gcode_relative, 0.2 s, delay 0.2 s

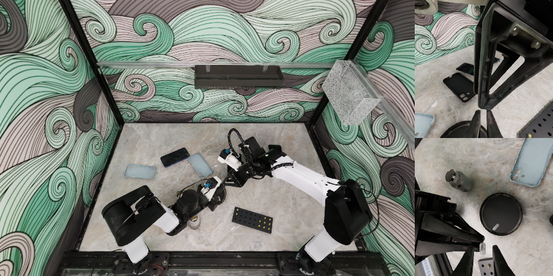R 270 -18 154, 3 62 -78, 76 -52 -38, 22. L 257 2 131, 64 -75 -16, -76 -65 -2, 9. Camera -135 62 908, 64 0 -77, 0 -100 0

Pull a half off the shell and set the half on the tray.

T1 G91 G1 X0.0 Y0.0 Z0.0 A0.0 B0.0 C0.0 S21.9
T2 G91 G1 X0.0 Y0.0 Z0.0 A0.0 B0.0 C0.0 S6.8
